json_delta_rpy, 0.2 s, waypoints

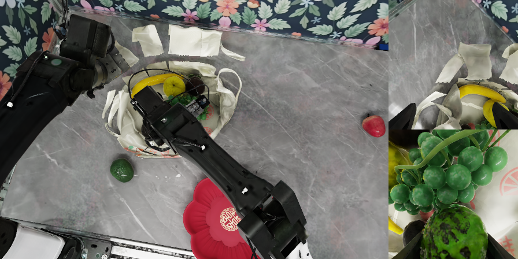R 367 99 44, 31 9 -95, -61 -75 -27, 72. L 447 290 169, 48 25 -84, 66 -74 16, 92. Camera 166 1 732, 28 6 -96, 16 -99 -1

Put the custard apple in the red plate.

{"right": {"position": {"x": -47.5, "y": -8.2, "z": 69.8}, "rotation": {"roll": -0.8, "pitch": 0.2, "yaw": 1.3}, "grip": 0.34}, "left": {"position": {"x": 6.2, "y": -65.5, "z": 27.5}, "rotation": {"roll": -8.8, "pitch": 5.4, "yaw": 1.1}}}
